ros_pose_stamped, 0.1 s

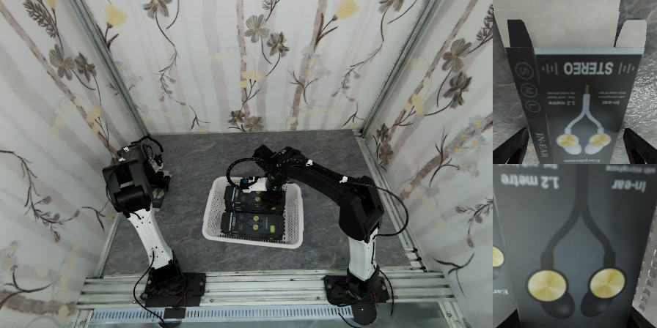R 281 -16 111, 1 14 -99, 100 -8 0, 70. L 374 471 18, -2 -1 -100, -6 -100 1, 94. Camera -155 44 883, 61 3 -79, 2 -100 -2
right_pose: {position: {x: 0.2809, y: -0.0155, z: 0.1111}, orientation: {x: -0.734, y: -0.675, z: -0.050, w: 0.047}}
right_gripper: {position: 0.0704}
left_pose: {position: {x: 0.3737, y: 0.4713, z: 0.0182}, orientation: {x: 1.000, y: -0.029, z: -0.008, w: 0.003}}
left_gripper: {position: 0.0940}

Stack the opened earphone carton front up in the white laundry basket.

right_gripper: {position: 0.0600}
left_pose: {position: {x: 0.3762, y: 0.4731, z: 0.0151}, orientation: {x: 0.999, y: -0.032, z: -0.007, w: 0.001}}
left_gripper: {position: 0.0950}
